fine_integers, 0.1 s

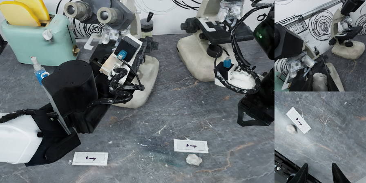R 217 -254 143, 11 12 -99, 71 -70 -1, 45. L 319 15 240, 89 -45 0, -41 -82 -41, 22. Camera -59 3 553, 66 -1 -75, -4 -100 -2
21744,-25410,14256,-28292,-11827,-2205,4536,31883,1492,23999,19811,-9417,21974,2226

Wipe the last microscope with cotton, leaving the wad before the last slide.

21754,-25399,14260,-28274,-11828,-2226,4518,28264,3874,22098,19414,-10290,20468,1509
